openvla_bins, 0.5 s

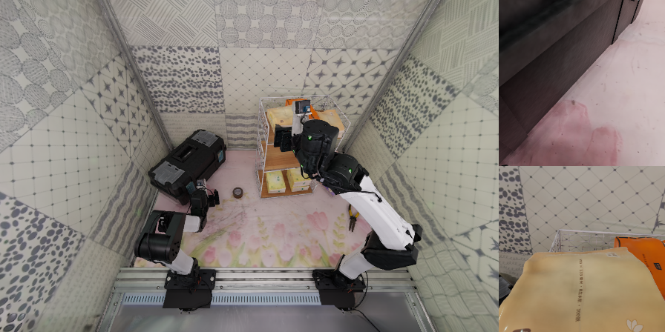R 126 -130 582, -16 -68 71, 99 -14 9, 80. L -224 139 955, -7 -38 92, 100 -9 4, 93. Camera 892, 1 -63 -77

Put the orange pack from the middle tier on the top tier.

127 113 144 127 131 130 109 128 128 128 128 128 128 255
